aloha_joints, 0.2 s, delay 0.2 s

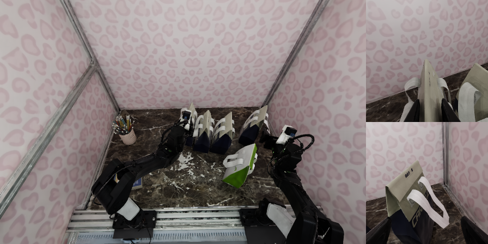R joints -19 55 22 29 -7 7, 339 -394 237, 98 -19 -8, -20 -97 -14, 89. L joints -41 90 53 35 -23 6, 413 41 276, 95 -30 -5, -30 -95 -11, 28. Camera -103 70 877, 63 0 -77, -2 -100 -1
[-0.716, 1.577, 0.929, 0.609, -0.409, 0.109, 0.31, -0.333, 0.953, 0.378, 0.509, -0.126, 0.125, 1.00]

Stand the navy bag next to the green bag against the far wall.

[-0.716, 1.556, 0.931, 0.600, -0.409, 0.104, 0.00, -0.333, 0.953, 0.378, 0.509, -0.126, 0.125, 1.00]
